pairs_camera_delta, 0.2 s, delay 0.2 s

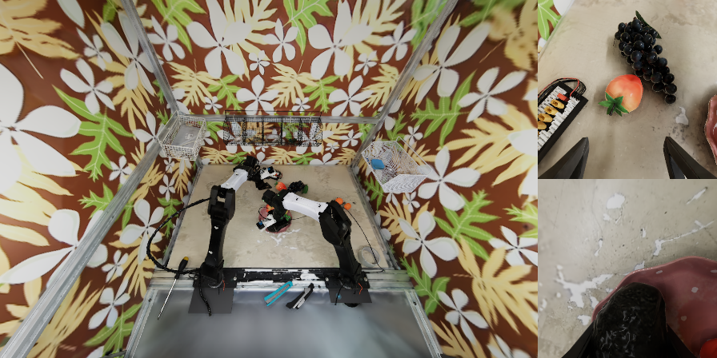R 34 259 878, -13 74 66, -48 -63 61, 55. L 1 23 1007, 72 30 63, 17 80 -58, 66. Camera 885, 0 -63 -77

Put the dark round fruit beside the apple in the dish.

R: position x=+0 y=+1 z=-1 grip=+12 | L: grip=+28
